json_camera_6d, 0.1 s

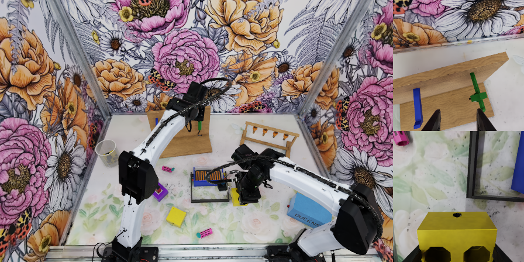R 171 248 793, -19 67 72, -7 -74 67, 62. L -17 -83 889, 3 -8 100, 99 11 -2, 36. Camera 880, 0 -65 -76
{"right": {"position": [0.171, 0.248, 0.793], "rotation": [-0.979, -0.077, -0.189, -0.071, -0.741, 0.668], "gripper": 0.062}, "left": {"position": [-0.017, -0.083, 0.889], "rotation": [0.108, -0.990, -0.087, 0.994, 0.110, -0.025], "gripper": 0.036}}

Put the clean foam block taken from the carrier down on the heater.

{"right": {"position": [0.157, 0.222, 0.791], "rotation": [-0.971, -0.107, -0.213, -0.075, -0.713, 0.697], "gripper": 0.052}, "left": {"position": [-0.017, -0.086, 0.885], "rotation": [0.103, -0.990, -0.101, 0.994, 0.106, -0.028], "gripper": 0.036}}
